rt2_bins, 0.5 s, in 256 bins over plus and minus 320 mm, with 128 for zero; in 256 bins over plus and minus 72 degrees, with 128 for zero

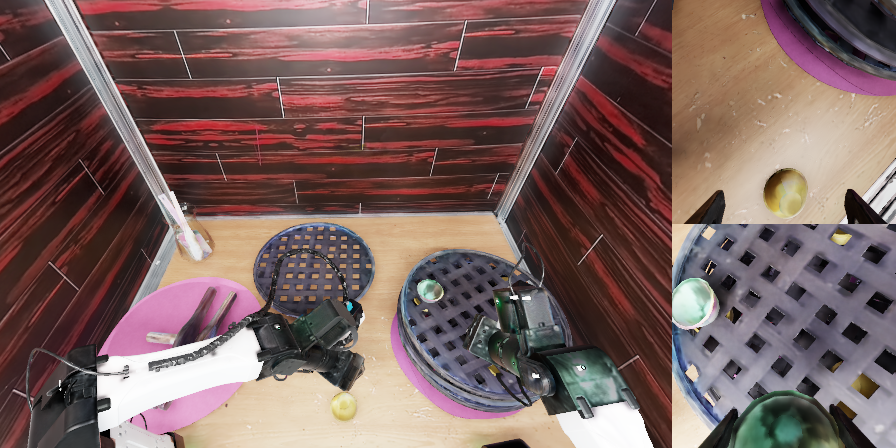R 202 -293 203, 57 -6 -82, -39 -90 -21, 58. L 189 -25 124, 24 -45 -86, -62 -76 22, 76. Camera -75 -27 796, 70 3 -71, 2 -100 -3

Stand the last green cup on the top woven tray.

0 121 118 116 117 122 124 103 114 127 119 160 144 102 48
